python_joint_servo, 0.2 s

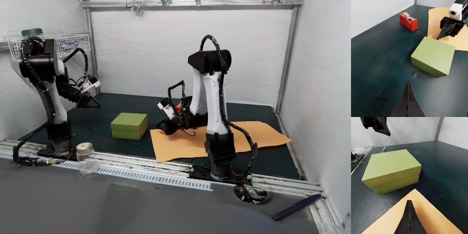R joints 34 106 23 57 -38 -15, 246 -7 41, 24 91 -34, 96 -27 -4, 0. L joints 30 66 37 -50 55 81, 232 276 120, 51 -65 -57, -81 -58 -5, 0. Camera -679 -314 495, 89 22 -39, 24 -97 0
right.servo_j([0.592, 1.852, 0.403, 0.991, -0.667, -0.255])
right.gripper.move(0.000)
left.servo_j([0.520, 1.159, 0.647, -0.872, 0.955, 1.408])
left.gripper.move(0.000)

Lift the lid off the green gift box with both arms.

right.servo_j([0.635, 1.935, 0.460, 1.121, -0.749, -0.249])
left.servo_j([0.533, 1.415, 0.575, -0.832, 1.140, 1.775])
